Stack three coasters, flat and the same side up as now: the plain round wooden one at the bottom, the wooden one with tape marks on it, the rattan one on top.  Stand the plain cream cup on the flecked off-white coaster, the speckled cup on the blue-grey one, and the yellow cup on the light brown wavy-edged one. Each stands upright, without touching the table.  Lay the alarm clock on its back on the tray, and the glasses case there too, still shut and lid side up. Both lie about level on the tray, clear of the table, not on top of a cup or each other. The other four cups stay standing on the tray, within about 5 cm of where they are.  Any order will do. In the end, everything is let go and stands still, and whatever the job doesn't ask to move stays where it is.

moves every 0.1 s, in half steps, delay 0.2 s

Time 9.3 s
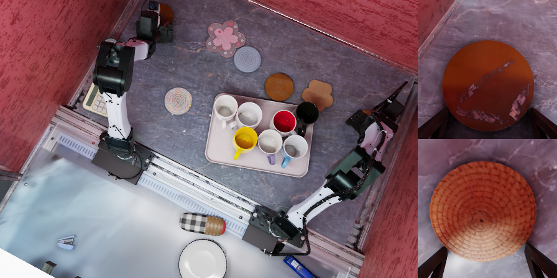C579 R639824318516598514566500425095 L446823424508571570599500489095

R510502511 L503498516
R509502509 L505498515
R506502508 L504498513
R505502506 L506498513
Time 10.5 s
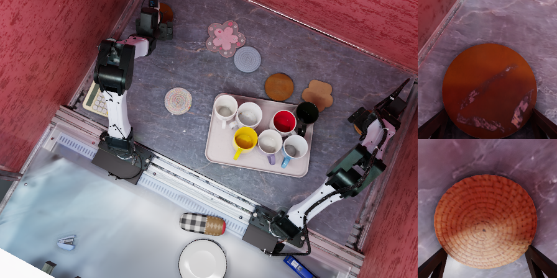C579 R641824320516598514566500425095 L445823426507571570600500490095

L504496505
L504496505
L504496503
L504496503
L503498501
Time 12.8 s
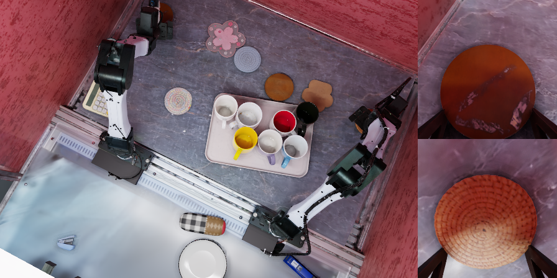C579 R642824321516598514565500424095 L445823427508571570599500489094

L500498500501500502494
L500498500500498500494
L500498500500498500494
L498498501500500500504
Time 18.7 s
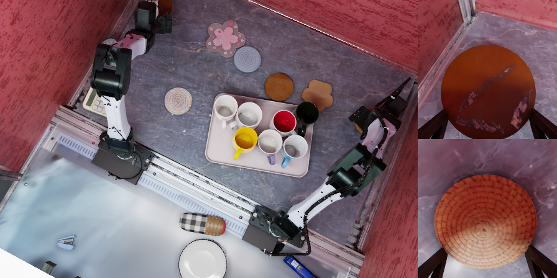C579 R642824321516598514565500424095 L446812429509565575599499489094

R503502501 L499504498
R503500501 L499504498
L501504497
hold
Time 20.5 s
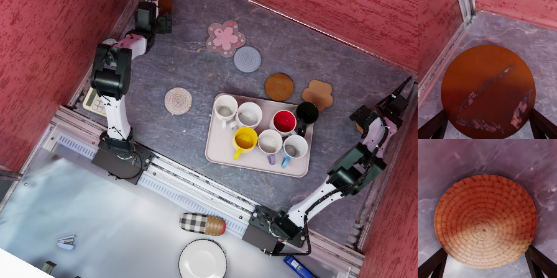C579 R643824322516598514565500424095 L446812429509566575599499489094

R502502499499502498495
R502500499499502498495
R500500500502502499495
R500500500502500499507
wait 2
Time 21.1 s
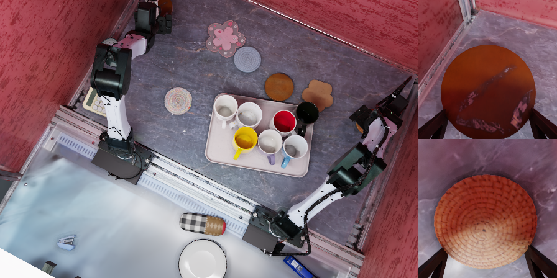C579 R643824322516598514565500424095 L446812429509566575599499489094

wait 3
L523500493500504500500
L544500485500508500500
L591502467498524501500
L630500452498538501500
L657494439499554503500
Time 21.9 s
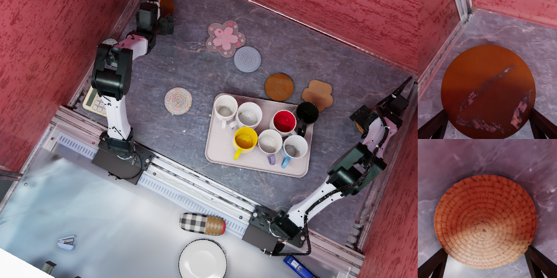C579 R643824322516598514565500424095 L451814427512566574599499485094

L667488432501566502500
L667482428503578501500
L666482422504586500500
L667480417507594501500
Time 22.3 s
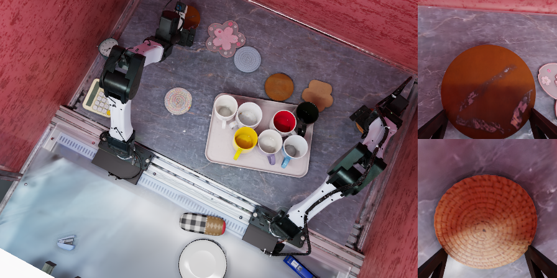C579 R643824322516598514565500424095 L477815416533568566589500455093

L672480415507598501500
L676482413505600502500
L676486408502600504500
L671492399498596505500
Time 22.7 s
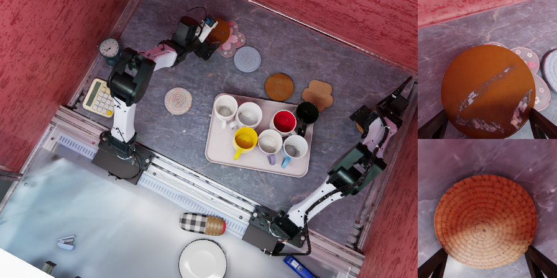C579 R643824322516598514565500424095 L504814404559566546559503419093

L667498395495592507500
L655502394495580507500
L643506395493570508500
L604508412490550507500
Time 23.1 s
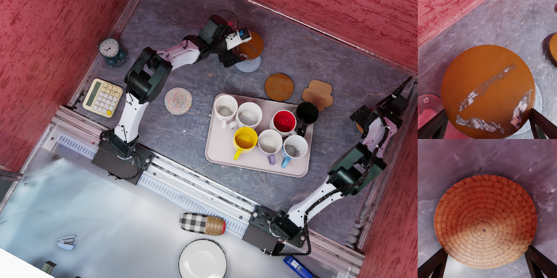C579 R643824322516598514565500424095 L533812392573566517516507402093

L575506430490536507500
L531504454490520507500
L507498479491510504500
L495496489493506503500
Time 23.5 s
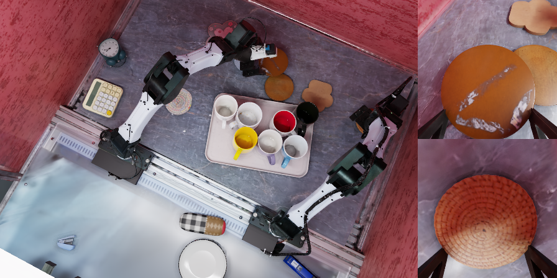C579 R643824322516598514565500424095 L550814380573568500494507400093

L497492493494504501500
L500490496493504499500
L500488496493504499500
L501490497495502498500
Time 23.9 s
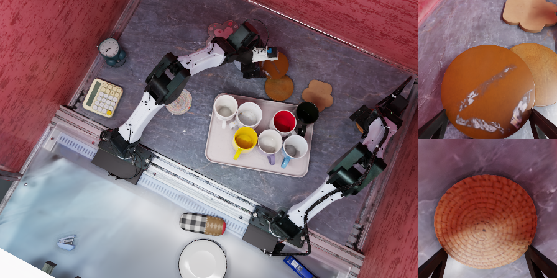C579 R643824322516598514565500424095 L549814379572569498493506400093

L497496499
L496502500
L496502502
hold
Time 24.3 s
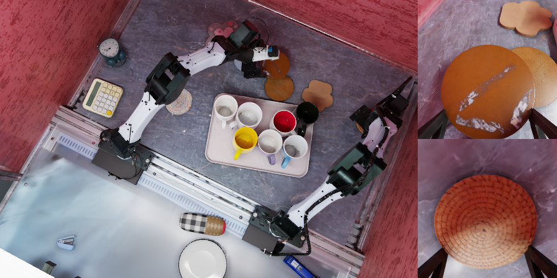C579 R643824322516598514565500424095 L550813379573569496491504400093

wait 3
R500496500 L504502489500502500500
R501492502 L508504480500504500500
R502482504503500496500 L518508460499510503500
R503470505506500495500 L527512440499514503500
R505460506507500492500 L534516424497518504500
R506448508509500491500 L538520413497520504500
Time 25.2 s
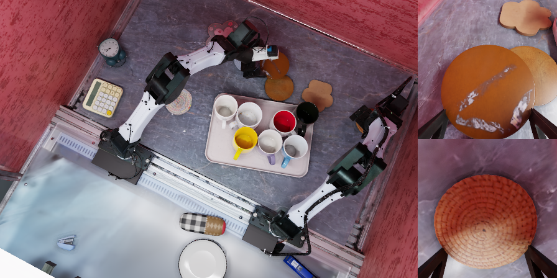C579 R643824322516598514565500424095 L550813378572569495490503401093

R507438510511500490500 L528526424498518505500
R507426510513500489500 L519532442496514506500
R508422512512500488500 L505536464496508506500
R506418513514500487500 L498538479496504506500
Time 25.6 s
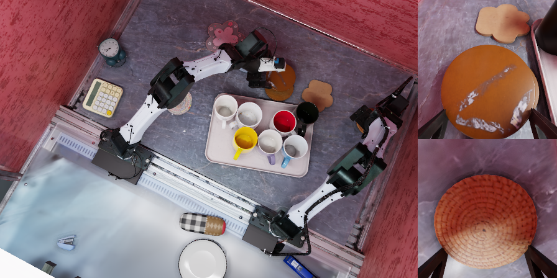C579 R643824322516598514565500424095 L556815366571569488481502402093

R506420513514500487500 L496530487498502505500
R506422513512500488500 L496522487
R506428513513500489500 L497518488
R505430511513500489500 L497516488
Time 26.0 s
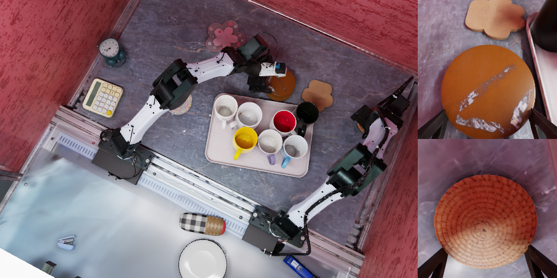C579 R644823322517597515565500424095 L556818365570571486480500402093

R505432511511498490500 L499514489
R503432512511498490500 L499514489
R503436512511498490500 L499514489
R503448510507500492500 L498512492
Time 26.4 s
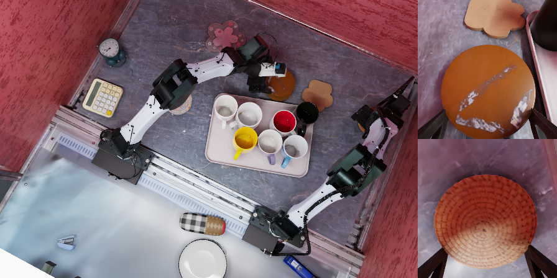C579 R644820322518597516565501424095 L556819365569571486480500402093

R498472505505500496500 L500508496
R496494502 L501504497
R497508499
R497508499
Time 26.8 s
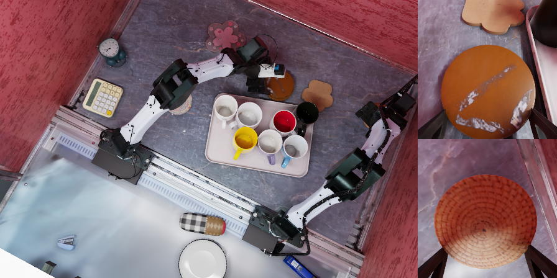C579 R645813323522595521565501424095 L555820364569571486480499402093

R497508499
R499508498
R498508496
R499508498
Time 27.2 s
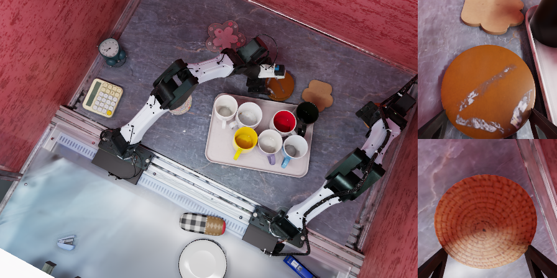C579 R645813323522595521564501423095 L555820364569571485480500402093

R499508498
R499506498
R499506498
R499506498
R499506498
R499506498
R499506498
R499506498
R500506500
R500504500
R500504500
R490500507498496501500 L500500500500500500514
R480496514
R459488531498488501500 L500498500
R442478546500482500500
R421466563500470500500 L496484500
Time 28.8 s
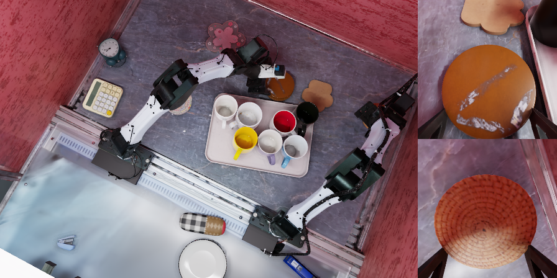C579 R642814324521596520566501425095 L555820364569571486480500402095

R411454572502462499500 L491470500
R404444578501454497500 L484444499
R402440577504448498500 L476416496
R396446570502444499500 L460370491501492502500
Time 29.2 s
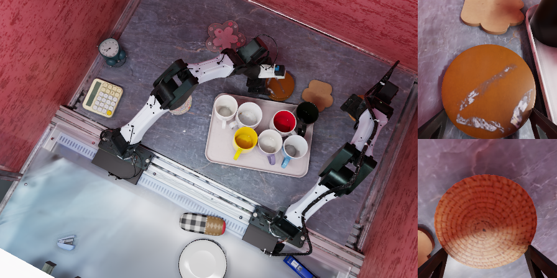C579 R628812334517597520577500436094 L555821363568572485480499402095

R391452564500440500500 L447334488504482503500
R384462558500440500500 L424318477503462507500
R380472556501442502500 L406324466503446512500
R379494548501446502500 L376368451499434516500
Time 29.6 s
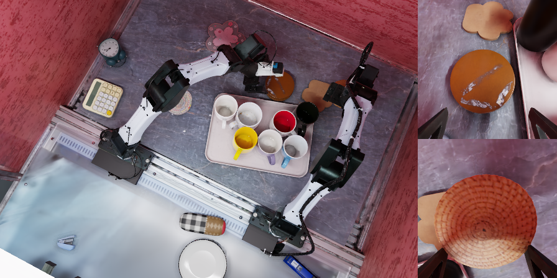C579 R611806345511597523592499461094 L548802362568573491485501401095

R380506542503452501500 L359408437496426520500
R395518535504462500500 L347456436493428521500
R407528527505472502500 L347482445492430520500
R432520524507484501500 L379504465495446513500
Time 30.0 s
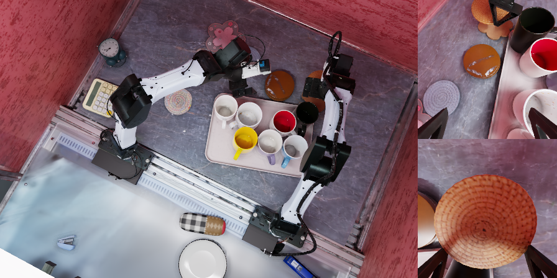C579 R592807350505597523599498485094 L528784350561578511514503401095

R453508527512490501500 L410516479497460508500
R476494525512496501500 L452512497497474504500
R490490520510498502500 L478502504500484500500
R497486517509500500500 L496486506501490497500
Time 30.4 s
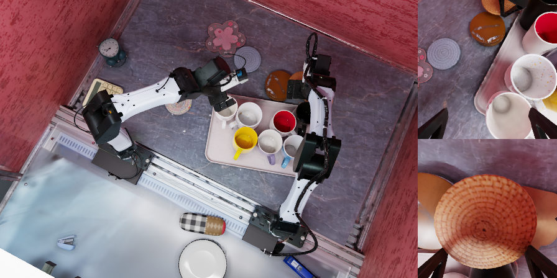C579 R582812352503597523600499493094 L512787344552583520533502406095

R496486515507500501500 L498484505502492495500
R498486514507500501500 L498482505502494495500
R499486512507500501500 L499482503502494495500
R499486512507500501500 L499484503503496496500
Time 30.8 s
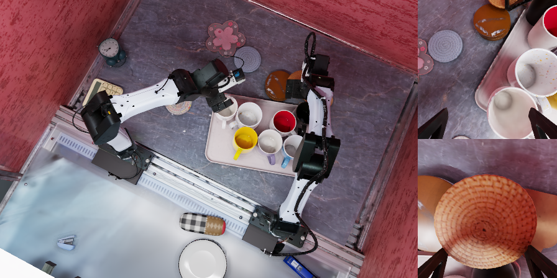C579 R582812352503597524600499492094 L511787344551583522536502407095

R498488510507500501500 L499486503
R497488508 L500492500
R498490505
R498490501
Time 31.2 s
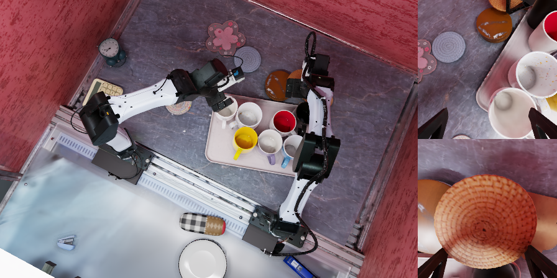C579 R582812353503597526600499492094 L511785345552582523538503407095

R498492501
R500492500
R500492500
R500492500
R500492500
R500492500
R500494500
hold
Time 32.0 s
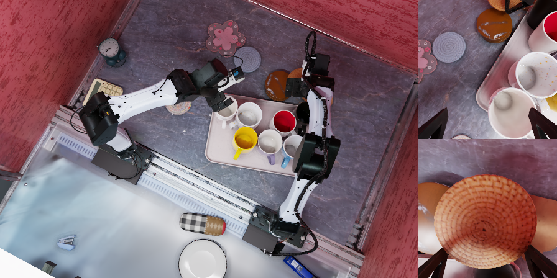C579 R582811354503596527600499492094 L511785345552582523538503407095

hold
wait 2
R490504498498498501500 L500506500498500501494
R479506499498494501500 L500514500497500504494
R456508501496488500500 L499532498495500507488
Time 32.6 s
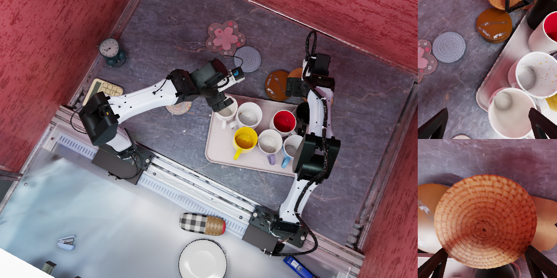C579 R582811354503596527600499492094 L511785345552582523538503407093

R435512503496484500500 L498548496493500512488
R419516503494480501500 L496566495490500516488
R419520503494480501500 L496580495487500520488
R437528499491484500500 L496582495488500521488
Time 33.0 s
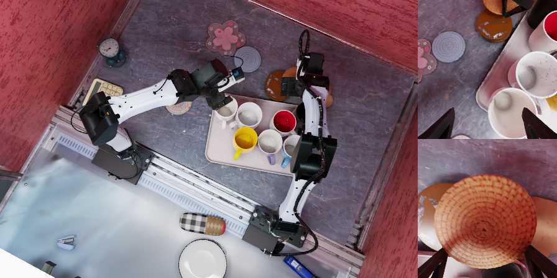C579 R572811356501596527600499500094 L511788345550584522537502407074

R455538495489488501500 L493578495487500520488
R479544493487492502500 L493574495489500519488
R491552491487496500500 L493570495489500519488
R497554490487498500500 L494562496490500516488
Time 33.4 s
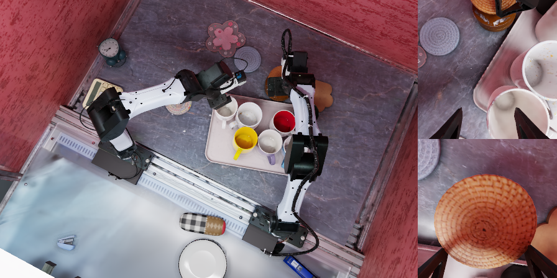C579 R564811356499596527600500506094 L511795344544588519537501407057

R497556490487498500500 L494556496491500513488
R500552491487498500500 L494540496494500510488
R500550491487498500500 L494532496495500507491
R500548491487498500500 L495528498495500507500
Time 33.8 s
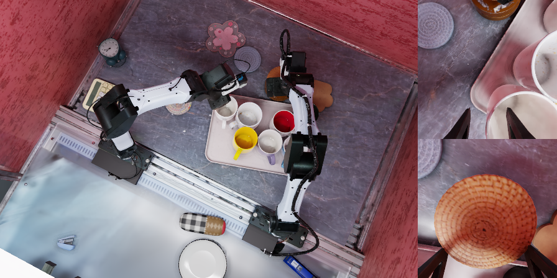C579 R564812356498596526600500506094 L511801344540590517537501407039

R500544491488498499500 L495528498495500507500
R501542493488498499500 L494528496495500507500
R501540493489498501500 L495528498495500507500
R501536493491498500500 L495524498496500506500
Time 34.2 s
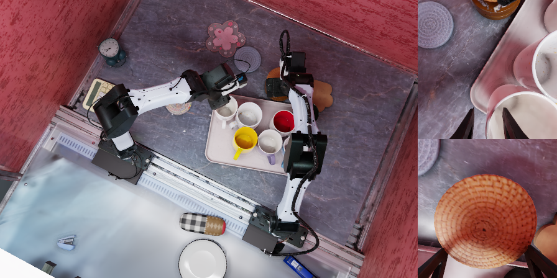C579 R564813355498597525600500506094 L511801344540590517537501407035

R500520496 L496516497
L496508497
L497504499
L497504499
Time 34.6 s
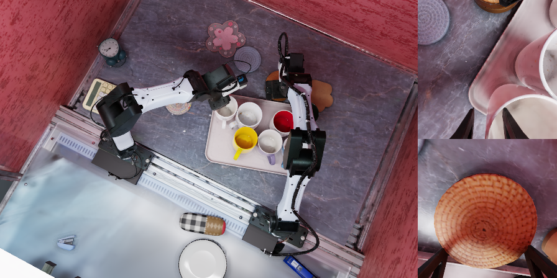C579 R564818354498598521600500507094 L511803344538591516537500407035

L497504499
L497504499
L497504499
hold
hold
